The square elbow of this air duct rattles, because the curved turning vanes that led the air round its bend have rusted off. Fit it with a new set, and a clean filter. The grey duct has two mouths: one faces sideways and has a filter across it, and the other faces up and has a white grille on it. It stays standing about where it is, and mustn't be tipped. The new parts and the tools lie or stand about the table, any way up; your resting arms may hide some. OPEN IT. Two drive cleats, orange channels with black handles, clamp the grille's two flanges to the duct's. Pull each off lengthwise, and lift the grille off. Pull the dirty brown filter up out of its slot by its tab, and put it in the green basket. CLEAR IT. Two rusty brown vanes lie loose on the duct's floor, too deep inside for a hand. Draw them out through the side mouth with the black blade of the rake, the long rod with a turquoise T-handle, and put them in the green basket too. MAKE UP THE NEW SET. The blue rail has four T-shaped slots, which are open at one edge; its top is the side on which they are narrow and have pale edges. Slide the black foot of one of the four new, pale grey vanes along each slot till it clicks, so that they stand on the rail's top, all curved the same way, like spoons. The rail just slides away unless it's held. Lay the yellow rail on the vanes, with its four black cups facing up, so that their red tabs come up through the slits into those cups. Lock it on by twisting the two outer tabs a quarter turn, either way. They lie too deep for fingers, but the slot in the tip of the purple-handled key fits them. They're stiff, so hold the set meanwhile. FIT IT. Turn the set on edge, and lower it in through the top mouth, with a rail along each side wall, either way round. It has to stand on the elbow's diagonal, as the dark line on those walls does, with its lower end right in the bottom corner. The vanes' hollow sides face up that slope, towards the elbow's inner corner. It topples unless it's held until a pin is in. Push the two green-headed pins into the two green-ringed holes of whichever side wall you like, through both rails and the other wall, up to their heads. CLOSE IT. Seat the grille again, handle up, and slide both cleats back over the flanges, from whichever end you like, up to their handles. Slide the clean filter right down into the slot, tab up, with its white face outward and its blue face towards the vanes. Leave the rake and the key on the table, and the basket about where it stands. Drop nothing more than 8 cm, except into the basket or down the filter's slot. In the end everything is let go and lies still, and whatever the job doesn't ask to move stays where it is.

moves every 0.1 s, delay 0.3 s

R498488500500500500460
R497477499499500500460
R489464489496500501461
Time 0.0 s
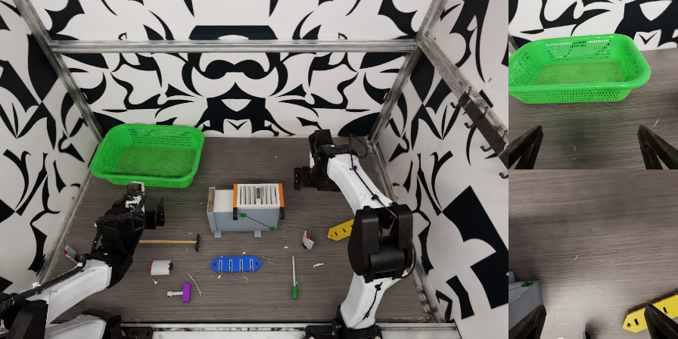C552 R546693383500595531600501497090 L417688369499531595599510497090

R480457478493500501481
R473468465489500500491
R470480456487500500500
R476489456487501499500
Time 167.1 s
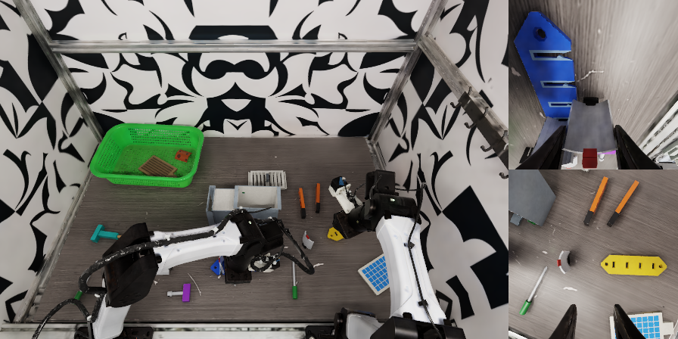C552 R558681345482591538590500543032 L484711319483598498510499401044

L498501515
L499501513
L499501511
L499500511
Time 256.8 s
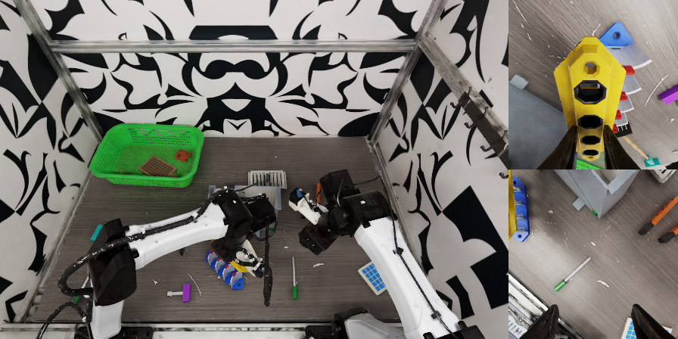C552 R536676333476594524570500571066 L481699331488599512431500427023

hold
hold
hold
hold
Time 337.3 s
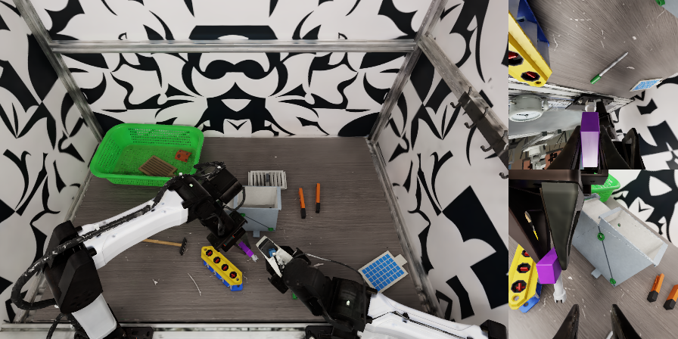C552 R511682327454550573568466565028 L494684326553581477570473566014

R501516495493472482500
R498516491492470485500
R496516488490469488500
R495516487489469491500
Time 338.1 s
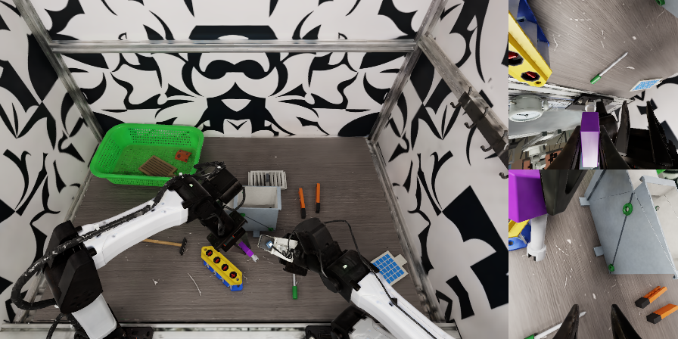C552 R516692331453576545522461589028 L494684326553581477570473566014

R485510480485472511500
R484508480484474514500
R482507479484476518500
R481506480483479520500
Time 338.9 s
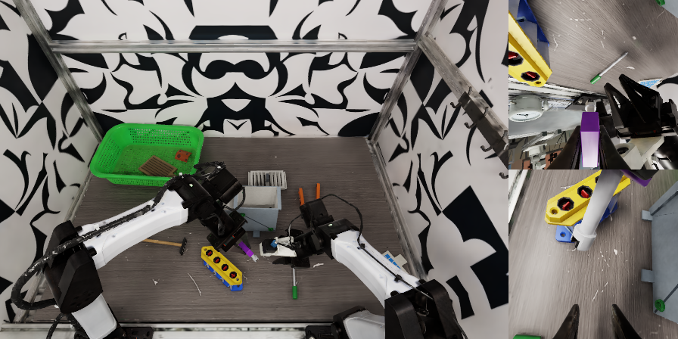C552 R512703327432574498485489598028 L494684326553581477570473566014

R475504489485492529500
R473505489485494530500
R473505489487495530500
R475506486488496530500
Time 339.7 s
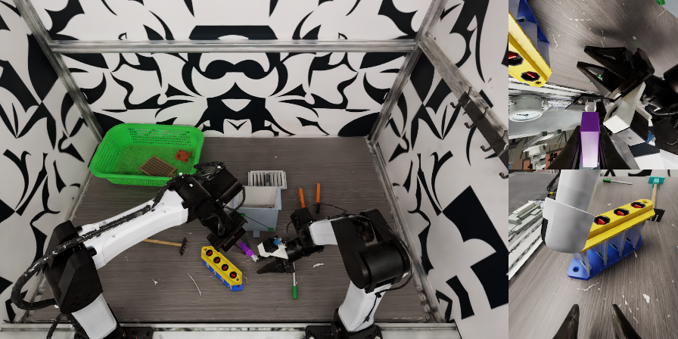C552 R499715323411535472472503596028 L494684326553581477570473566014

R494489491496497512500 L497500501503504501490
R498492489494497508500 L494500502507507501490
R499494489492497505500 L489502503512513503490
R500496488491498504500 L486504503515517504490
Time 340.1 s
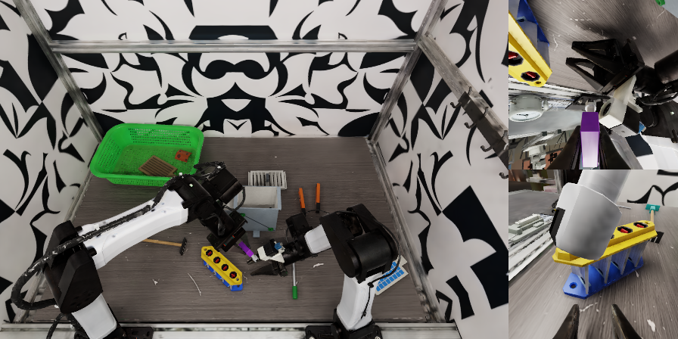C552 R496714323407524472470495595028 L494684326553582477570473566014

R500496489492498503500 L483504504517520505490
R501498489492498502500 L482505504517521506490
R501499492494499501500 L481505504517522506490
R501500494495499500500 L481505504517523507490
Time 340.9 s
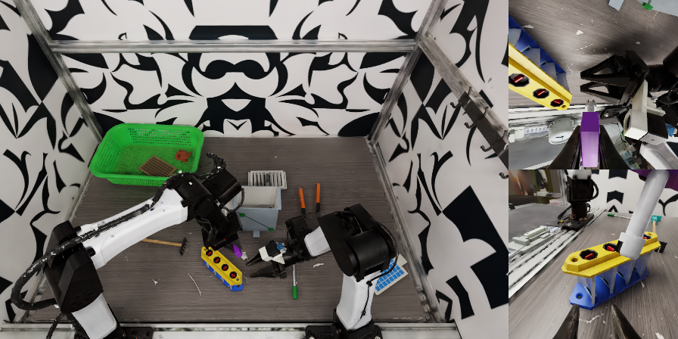C552 R495712320406516469468498595028 L487687328540590484588467533014

L479503504514526508490
R499500502 L479502504513526509490
R499500503 L479501504512526509490
R499500503 L479501504512527509490
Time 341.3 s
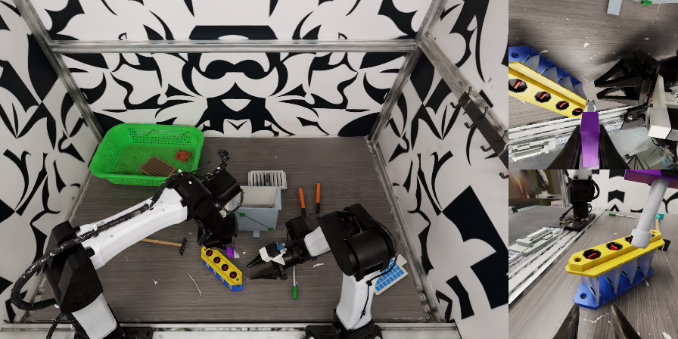C552 R495712319407516468468501595028 L482688329530595488595471505014

R499500502 L478502504511527510490
L477502504510527510490
L477501504509527510490
L479501503508526510490
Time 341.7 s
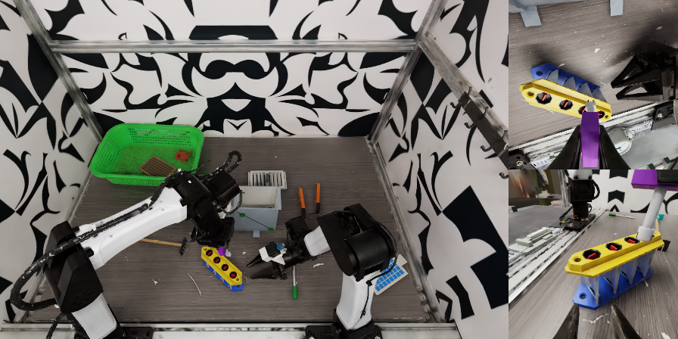C552 R495712320407516468468500595028 L478689330521597492596477482014

L483500503507520508490
L484499503506518507490
L485499502505516507490
L485499502505517507490
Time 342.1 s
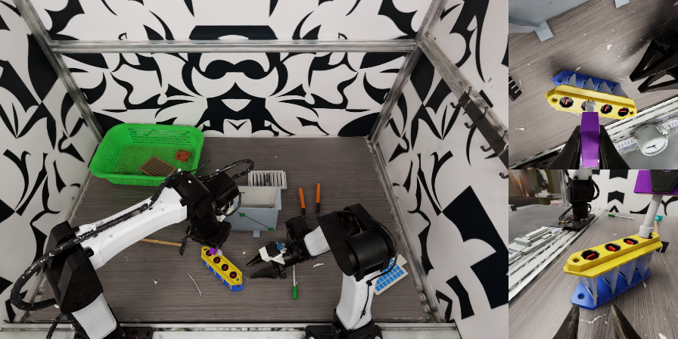C552 R495712320406516469468498595028 L472690331511599496589488456014

L487499501504513506490
L487500501503513506490
L487501500503513506490
L489501500502510505490
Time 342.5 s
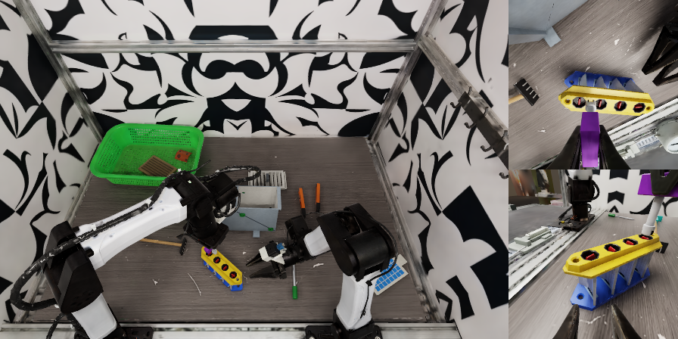C552 R495711320406516468468498595028 L469690332505600498583495444013

L491501499502507504490
L492501498501504503490
L493501498501503503490
L493501497500502503490
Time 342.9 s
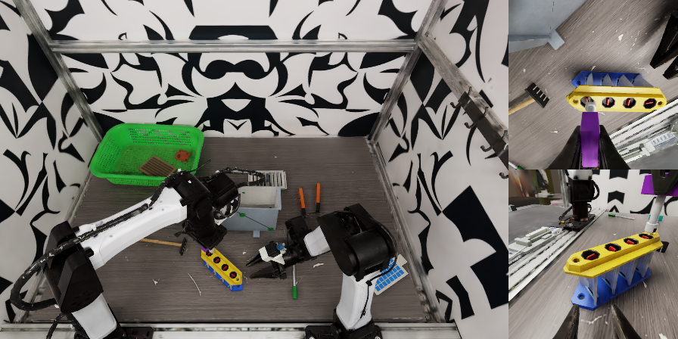C552 R495712320406516468468499595028 L468690333503600500578498437013

L493501497500502503490
L494501497
L495501497
L497500498
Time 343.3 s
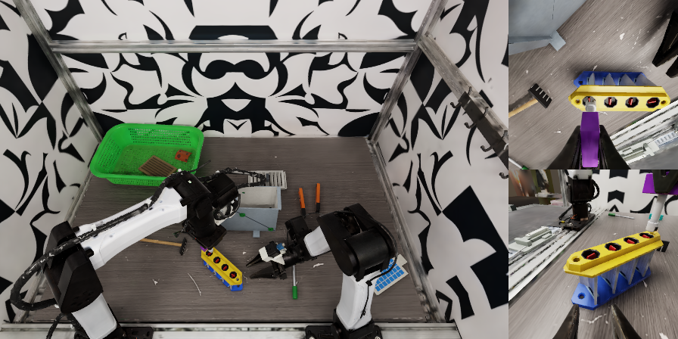C552 R495712320407516469468499595028 L467690333501600501576499435014

L498499499
hold
hold
hold
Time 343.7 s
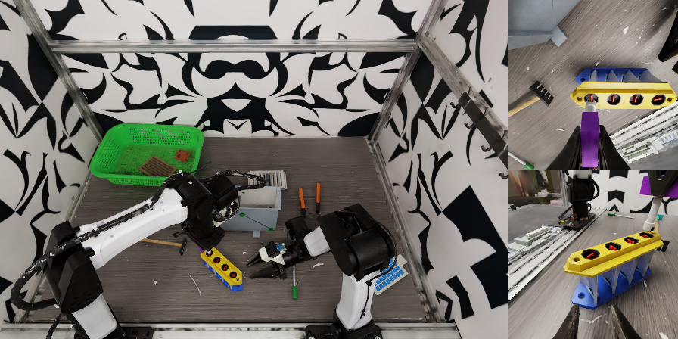C552 R495712320407516469468499595028 L466691332499600500576501435014

hold
hold
hold
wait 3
R499500500500500500492
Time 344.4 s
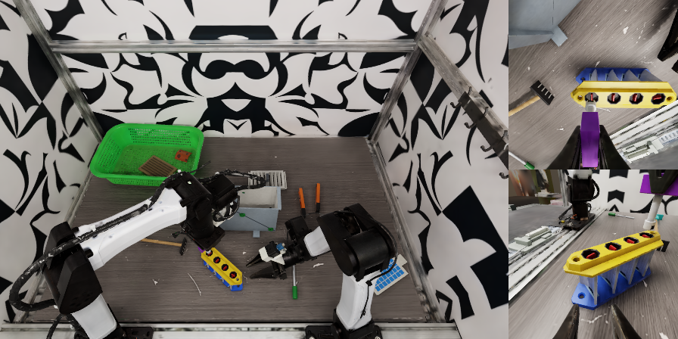C552 R495712320407516469468499595028 L466691332499600500576501435014

R497501499501500500491
R494501499501500500495
R492501499
R491501502
R490501503
R489501504503501501500
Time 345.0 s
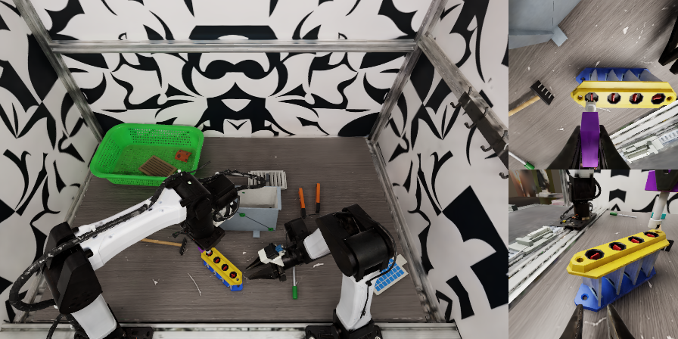C552 R494713318407517467467501594020 L466691332499600500576501435014

R489502503
R489502504
R490502504
R492501505
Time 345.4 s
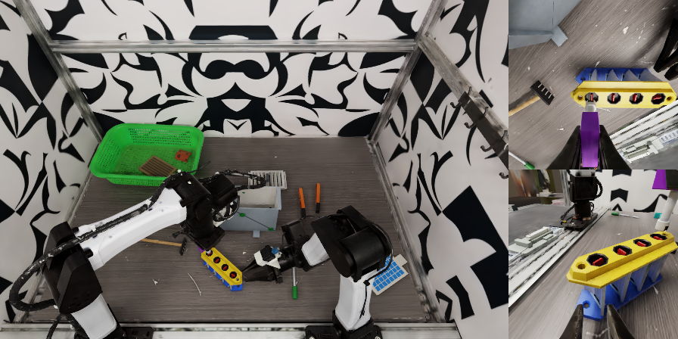C552 R492713317407517467467500594020 L466691332499600500576501435014

R492501504
R492501504
R493502503
R493502503
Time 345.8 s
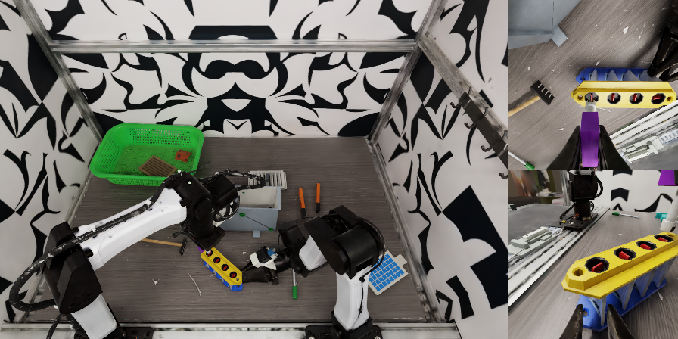C552 R489714317407517467467500594020 L466691332499600500576501435014

R493501503
R494501503
R496500503
R498500504
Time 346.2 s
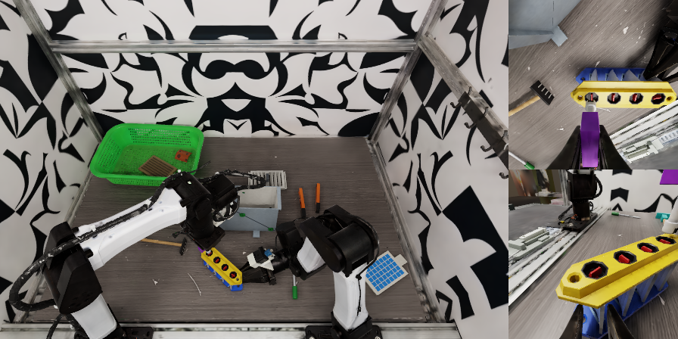C552 R487714316407517467467500594020 L466691332499600500576501435014

R499501504
R499501503
R499501503
R499501503
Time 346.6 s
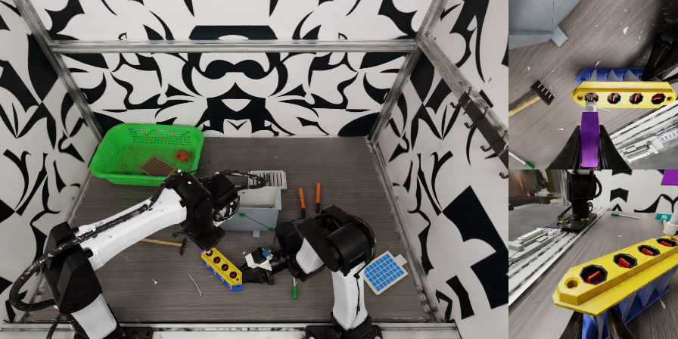C552 R486714316407517468467499594020 L466691332499600500576501435014

R500501502
hold
hold
R500500501500500500481
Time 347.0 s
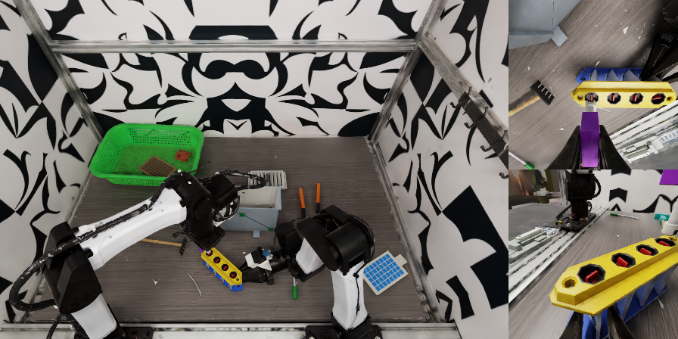C552 R486714317407517468468499595020 L466691332499600500576501435014

R500500501500500500481
R500500501500500500494
hold
hold
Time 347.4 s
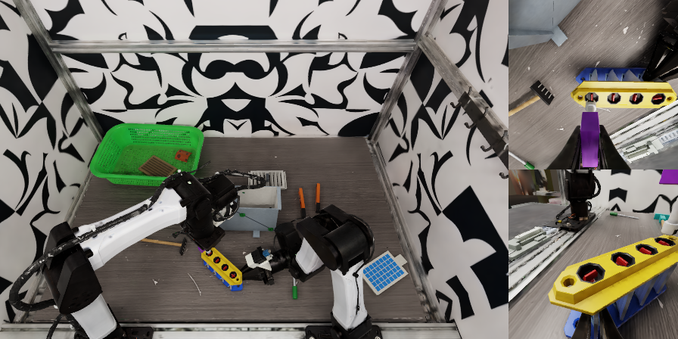C552 R486714317407517469468498595004 L466691332499600500576501435014

hold
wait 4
L501502499
L501504499499500501490
L501507500
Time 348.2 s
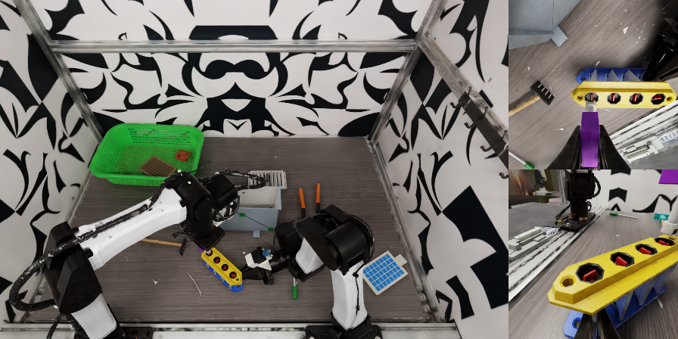C552 R486714317407517468468499595004 L466691332499600500576501435014

L502509500498500502490
L502511500498500502490
L502513500497500503490
L502515501497500503490
L502517501496500504490
L502514501497500503490
L502512501497500503490
L502509501
L502509501
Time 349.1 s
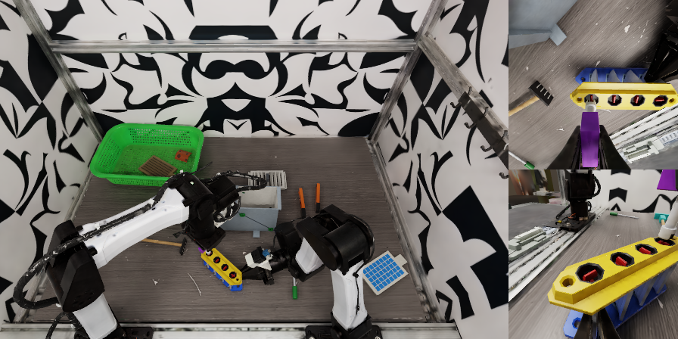C552 R486714317407517468468499595004 L466693332498600499576501435014

L502508501
L502507501
L502506501
L502503501
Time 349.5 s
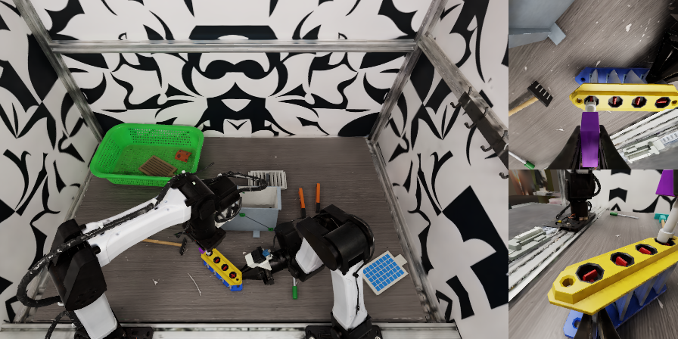C552 R486714317407517468468499595004 L466693332497600498576501435014

hold
hold
hold
L500500500500505500490
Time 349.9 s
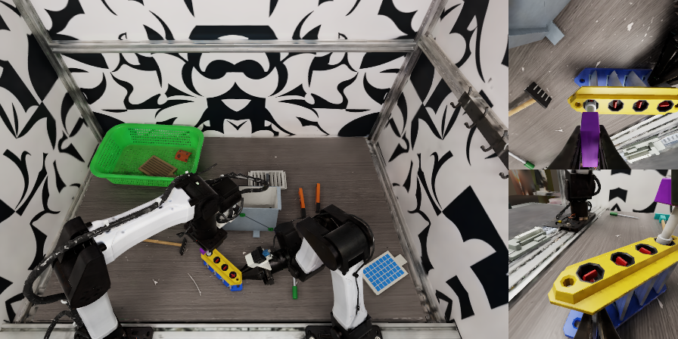C552 R486714317407517468468499595004 L467695332496600497575501434014

L500500500500510500490
L500500500500517499490
L500500500499523499490
L500500499499527499490
L500501500499528499490
L500500500499529499490
L500500500499530499490
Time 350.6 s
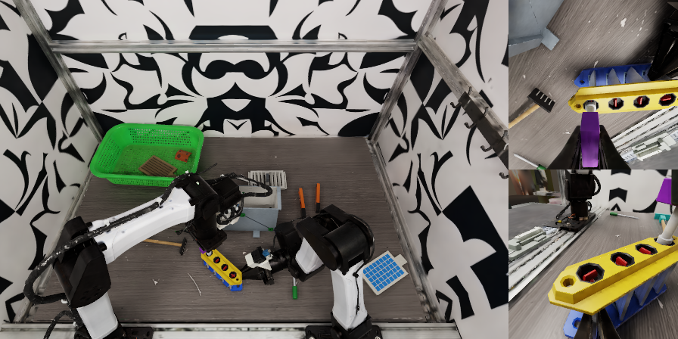C552 R486714317407517468468499595004 L467695332496600497566500424014

L500500500499531499490
L499501500499531499490
L499500500499531499490
L499501500499531499490
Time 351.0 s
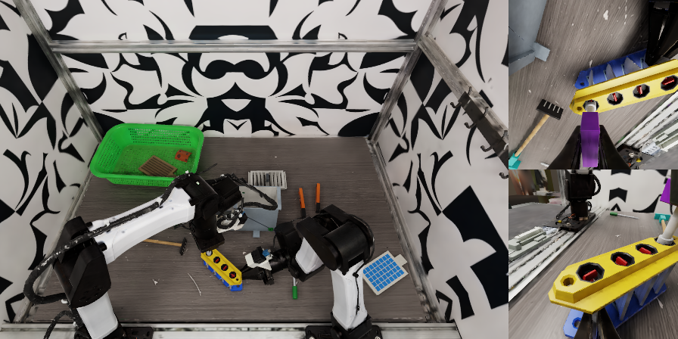C552 R486714317407517468468499595004 L467695332496600497541499409014

L499501500499531499490
L499501500499531499490
L499501500499531499490
L499501500499531500490
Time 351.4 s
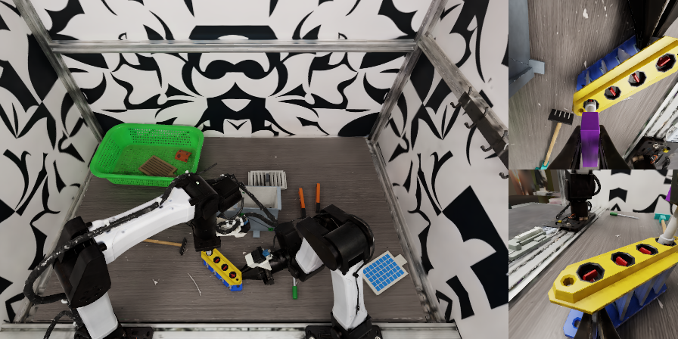C552 R486714317407517468468499595004 L467695333496600497518498402014

L499501500499531500490
L499501500499531500490
L499501500499531499490
L499501500499531500490
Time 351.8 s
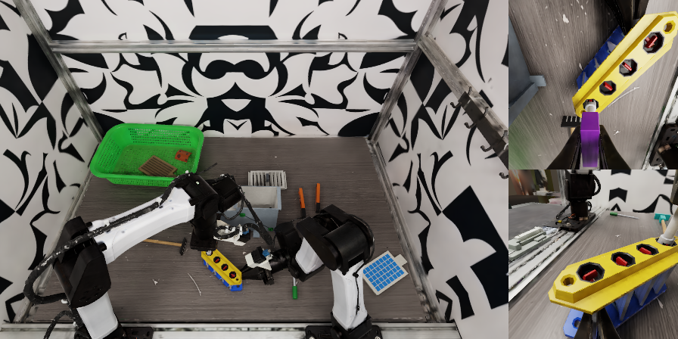C552 R486714317407517468468499595004 L467695333496600497487496401014

L499501500499531500490
L499501500499531500490
L499501500499532500490
L499501500499532500490
